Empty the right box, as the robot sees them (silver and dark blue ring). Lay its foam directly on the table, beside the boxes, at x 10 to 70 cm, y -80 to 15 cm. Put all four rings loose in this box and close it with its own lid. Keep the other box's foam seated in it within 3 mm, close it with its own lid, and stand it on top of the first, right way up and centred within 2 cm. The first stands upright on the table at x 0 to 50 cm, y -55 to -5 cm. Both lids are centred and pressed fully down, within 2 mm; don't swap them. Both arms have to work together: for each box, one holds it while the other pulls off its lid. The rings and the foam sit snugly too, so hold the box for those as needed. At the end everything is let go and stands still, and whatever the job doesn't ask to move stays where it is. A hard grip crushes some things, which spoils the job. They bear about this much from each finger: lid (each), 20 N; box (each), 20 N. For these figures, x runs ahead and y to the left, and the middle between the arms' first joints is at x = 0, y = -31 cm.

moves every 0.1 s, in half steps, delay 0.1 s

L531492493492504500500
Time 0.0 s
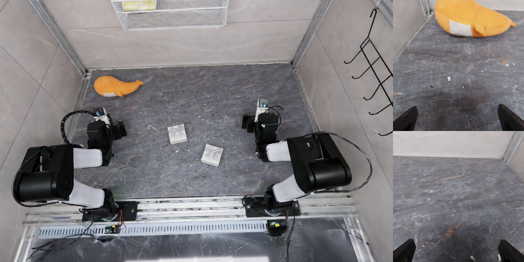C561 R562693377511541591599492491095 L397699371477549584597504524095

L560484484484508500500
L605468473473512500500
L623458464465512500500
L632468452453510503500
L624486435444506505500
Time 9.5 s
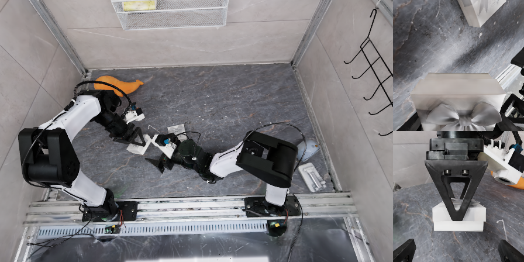C561 R451682333411522539540500591094 L437686338549584477577446467073

R448536533500502498494
R457538527499500496495
R464536521500500498494
R473520517500500500494
R479512513500502500495
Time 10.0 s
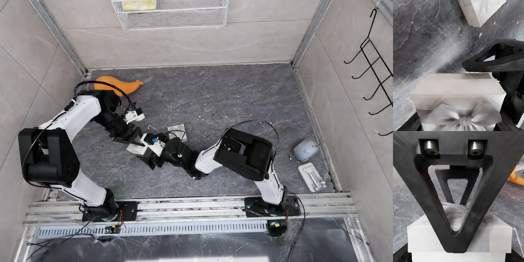C561 R440689337411524539540500592087 L437686338549584477577446467073

R488506511500502500494
R496502509500502500495
R502504508500502500494
R504504507500502500494
R503504505500502500494
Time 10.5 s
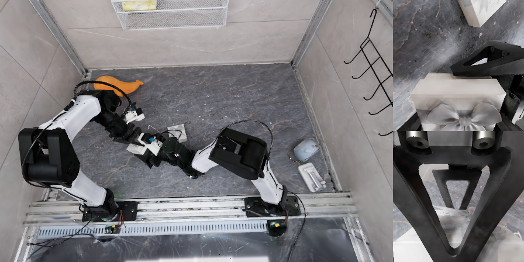C561 R438690338411523539540500592081 L437686338549584477577446467073

R503504505500502500494
R503504505500502500494
R503502503500502498494
R502502501500502498494
R500502502500500498494
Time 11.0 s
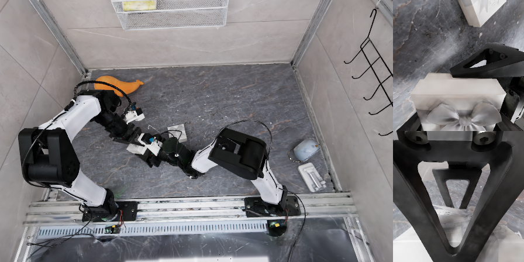C561 R438690339411523539540500592074 L437686338549584477577446467073

R502502501500502498494
R500502502500500498494
R500502500500500498495
hold
hold
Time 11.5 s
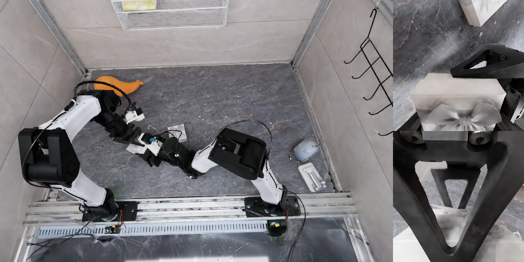C561 R438690339411523539540499591069 L437686338549584477578446467073

hold
R500500500500500500507
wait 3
L493488506
L485474508
L478462511
R503506497 L474456510
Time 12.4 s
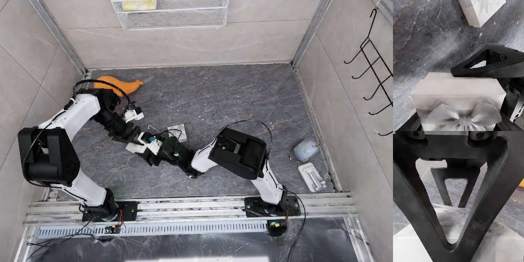C561 R438689340411522540541499591069 L436685339549584477578446467073

R505510495 L469450507
R504510493 L468446506
R501504494 L460462512497490513500
R499498494 L455478517493478524500
R497496497 L449504529493460541500
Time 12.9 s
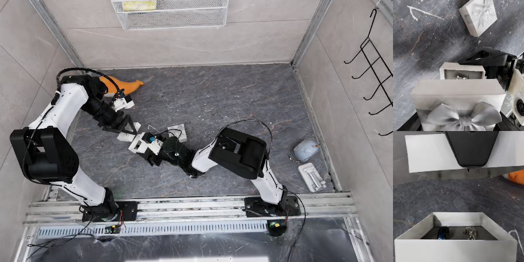C561 R439691340412524540541499591069 L429675346548586484580450469073

R498496499 L445520544492444551500
R500496500 L441538553496434559500
R500496502 L439548564500428562500
R500496502 L446566558502432559500
R499494502 L451582553503436555500
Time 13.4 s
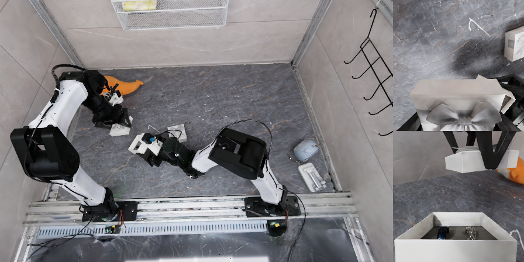C561 R438691339411524540541499591069 L420678354524597495597476500073

R500496502 L459580536502450545500
L468568528503460536500
L476540520506474525500
L485522514506486517500
L489514505503492512500
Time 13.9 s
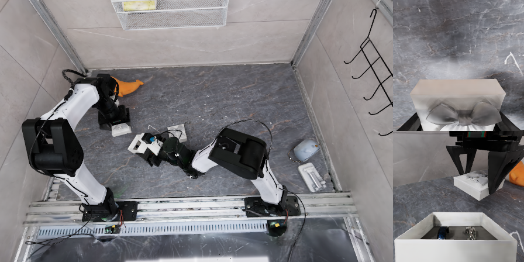C561 R438690339411523540541499591069 L415689360505600499596496526072

L494512499500496508500
L495510495498500507500
L496510493498500507500
L496510493497502505500
L499508494
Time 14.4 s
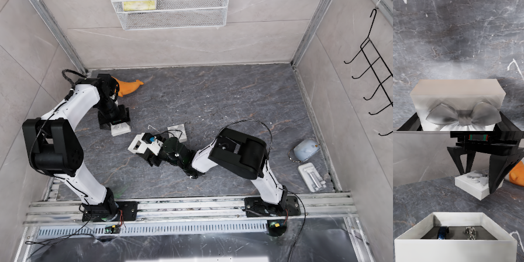C561 R438690339411523540541499591069 L414690361502600500596498528072

hold
hold
hold
hold
L502526500
L500550500
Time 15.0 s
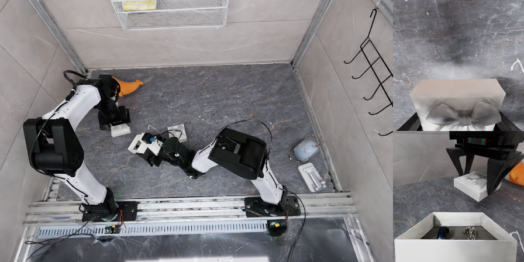C561 R438690339411523540541499591069 L414691360500600499596500528072

L500568500
L501572506
L501560514506500501500
L500550516508500500500
L500536518508500500500
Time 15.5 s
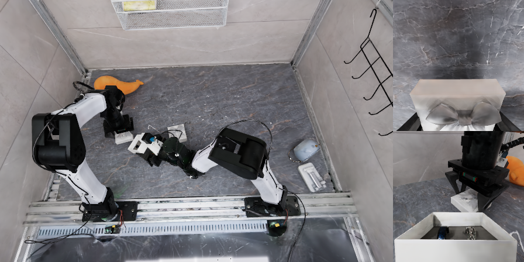C561 R438690339411523540541499591069 L414704358500600496596501528072

L500528516508500500500
L501516514506500499500
L500508510
L500502508
L501500504
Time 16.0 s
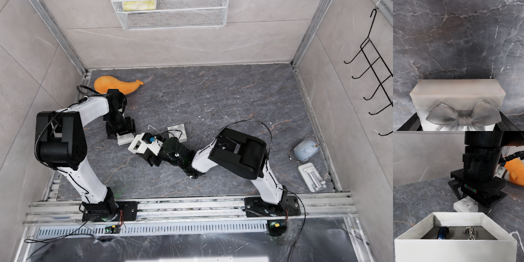C561 R438690339411523540541499591069 L414709360500600498596500528072

L500498502502500500514
L500498502502500500513
L500500500500500500507
hold
hold
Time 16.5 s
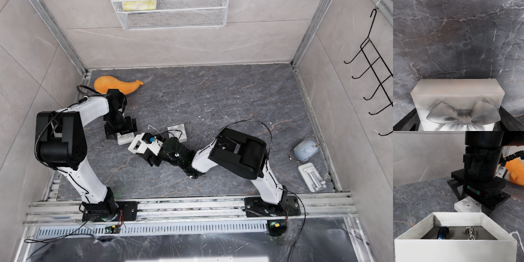C561 R438690339411523540541499591069 L414709360500600499596500528085

hold
L500472500
L500446500
L501402498497490495500
L503366497494482491500
L512354483485460481495
L522360462471442472495
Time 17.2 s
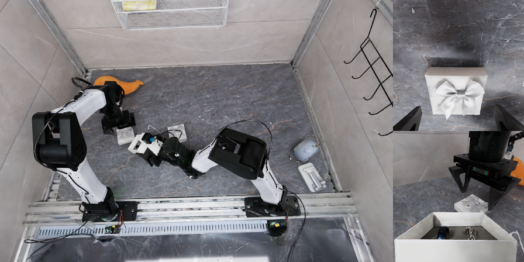C561 R438690339411523540541499591069 L415698362502600498595499531084

L532388435459428467493
L542408420450422463493
L558438406447420459493
L568452406447420459493
L567464412454426462493
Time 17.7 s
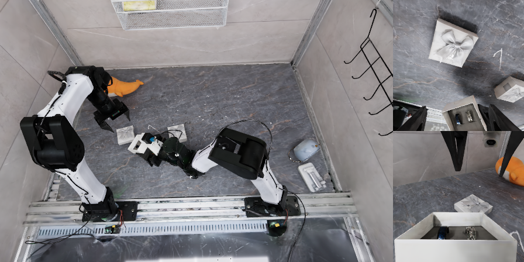C561 R438690339411523540541499591069 L420680355523596485574493567072

L565468419461432466493
L553468436471444472493
L545470454478454478493
L528474473486468485493
L519478483491480488493
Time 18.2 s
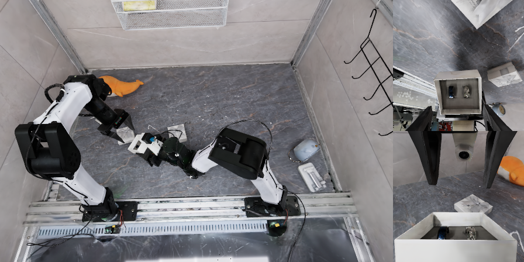C561 R438690339411523540541499591069 L429678343543587477547500588058

L512480491496488491493
L508482492498490492493
L506482490499492494494
L504482491499494494500
L504484493499494496500
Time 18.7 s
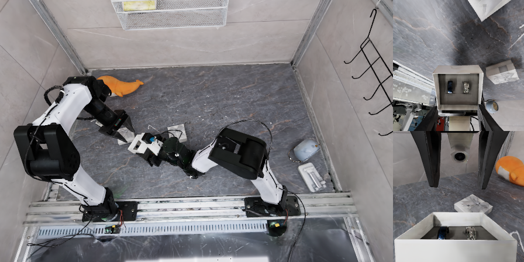C561 R438690339411523540541499591069 L431677343547585478542500591047

L502490493
L502494493
L501496494
hold
hold
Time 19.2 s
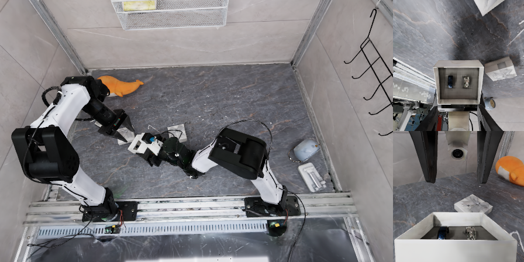C561 R438690339411523540541499591069 L431676342549584479540500592046

hold
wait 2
L508516500499502494500
L519530495495504489500
L525542494496504491500
L530548497501504494500
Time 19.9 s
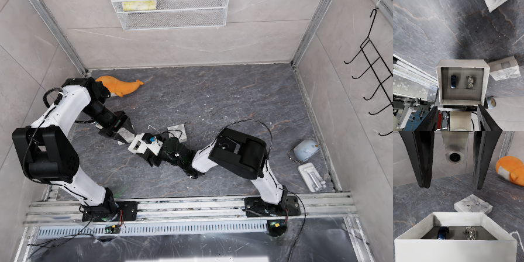C561 R438690339411523540541499591069 L432677340551583476539502592046

L530546503503504497500
L528542506505504497500
L523532511508502498500
L519526510508500498500
L515518511506500499500
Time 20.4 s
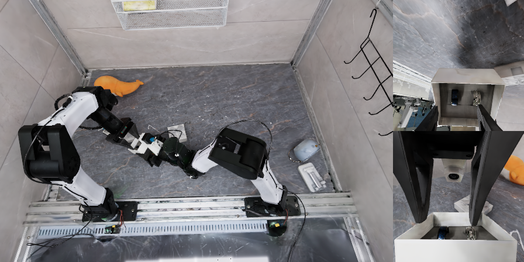C561 R439691339411524540541499591069 L436684338552581474541503591046

R496490501 L513512511506500499500
R494486501 L511508512506502499500
R494486501 L511508512506502499500
R495486503 L511508512506502499500
R495486503 L511508512506502499500
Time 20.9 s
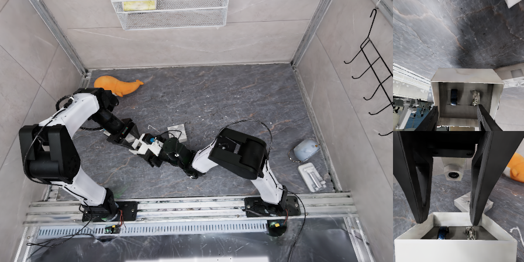C561 R439692339412526539541499591069 L436685338552582475540503592046

R494486501 L511506510505502497500
R494484499 L508506506
R494482499503500505500 L505504503
R494486499
L496500499
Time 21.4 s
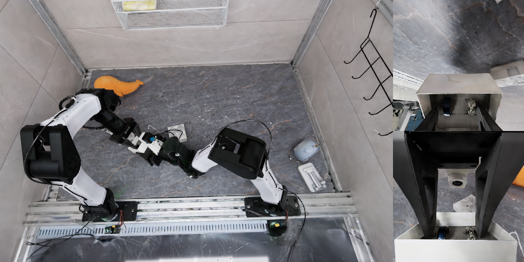C561 R438690340411522540541499591069 L438686339553582477541499591046

R501506498 L495500497
R501506496 L495500497
R501506498 L497500497
R502506500 L497500497
R502506501 L497500497
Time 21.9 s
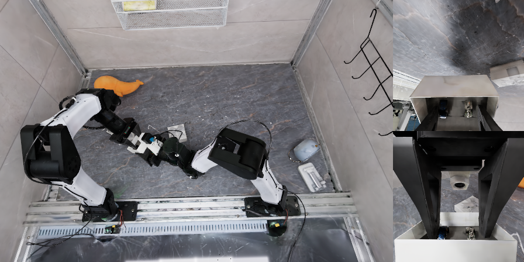C561 R438690339411522540541499591069 L438686339553582477541499591046

R502506501 L497500497
R502504501 L497500497
hold
hold
hold
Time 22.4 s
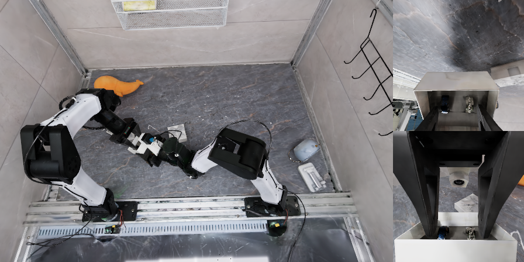C561 R438691339411524540541499591069 L438686339553581476541500591046

hold
R500496502
R500496502
R500496502
hold
L500500502500500502495
R500496502 L500500502500502502495
R500496502 L500500502500500502492
L500500502500500502492
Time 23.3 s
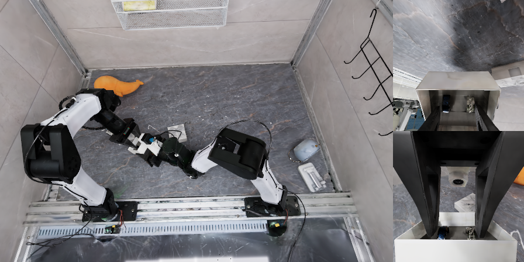C561 R438691339411524540541499591069 L438686339553581476541501591040

L500498500500500502492
L500498500500500500492
L500500500500500500492
L500500500500500500492
L500500500500500500495
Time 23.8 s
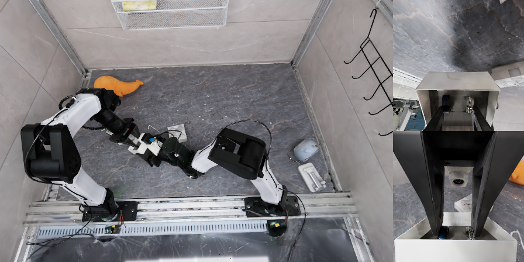C561 R438691339411524540541499591069 L438686339553581476541501591033

L500500500500500500506
L495494503
L489488505
L485482508
L481480509
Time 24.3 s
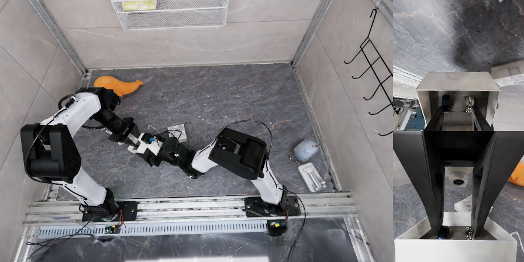C561 R438690339411523540541499591069 L438685339553581475541501591033

R501510498 L478476509
R505516497 L472470513
R505522497496500493500 L468466514
R508530498496500491500 L463462517
R509540496493500487500 L447456519517500504500
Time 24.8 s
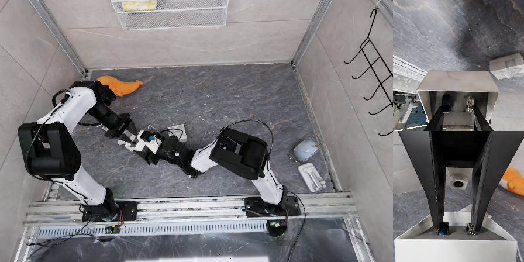C561 R437685340410517540541499591069 L436679340555579473541503591033

R513550495492500485500 L433450520528500506500
R511548493492498485500 L407470498528500532506
R498510500 L402488460519504555506
R490484502502498508500 L399520440519506571500
R488480503504498509500 L394548437523504577506
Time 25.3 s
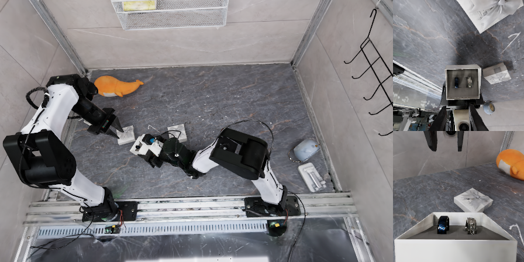C561 R440693339412528540541499591069 L422673341541590485540497592026

R488478503504498509500 L407578456525502568500
R488478503504500509500 L422592484526500557506
R490476502504500509500 L440582508525498543500
R494482501502500508500 L454566521525498535500
R499490502 L468534530524498523500
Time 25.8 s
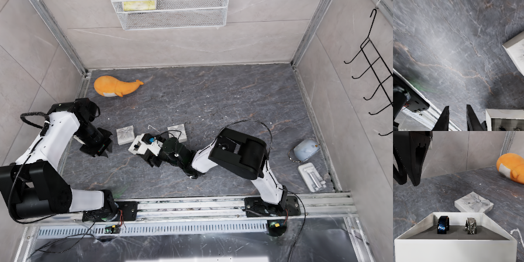C561 R438691339411524539540499591069 L409687328509599490543505590021

L480514527520498516500
L487502524515498511500
L492502516512498507500
L495502512510498506500
L494502510509498504500
